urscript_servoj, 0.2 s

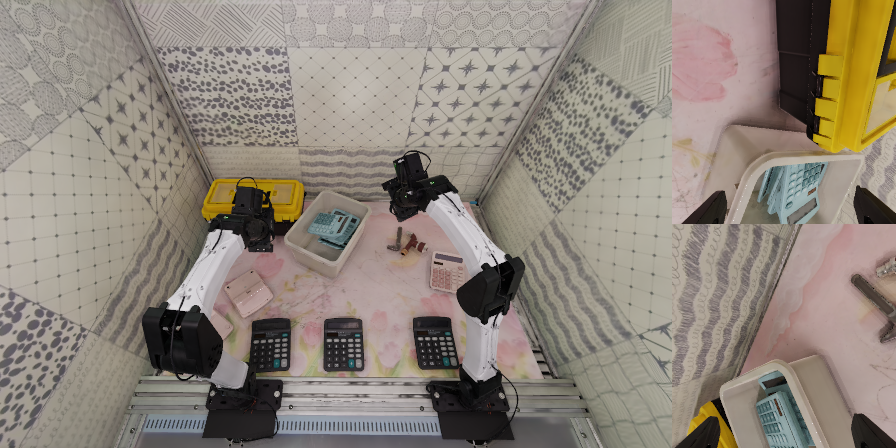R joints 23 117 126 -59 9 82, 497 -126 258, 63 10 -77, -68 -42 -60, 80. L joints -6 88 82 -48 -3 -93, 401 269 223, 59 -3 -80, 80 -2 59, 79. Camera -116 55 883, 64 1 -77, 1 -100 0
servoj([0.3969, 2.0501, 2.1970, -1.0342, 0.1560, 1.4364]) # right
rq_move(34) # right
servoj([-0.1105, 1.5274, 1.4342, -0.8382, -0.0495, -1.6303]) # left
rq_move(37) # left

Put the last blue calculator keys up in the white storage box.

servoj([0.3342, 1.9809, 2.0848, -0.9949, 0.1350, 1.4325]) # right
rq_move(33) # right
rq_move(35) # left
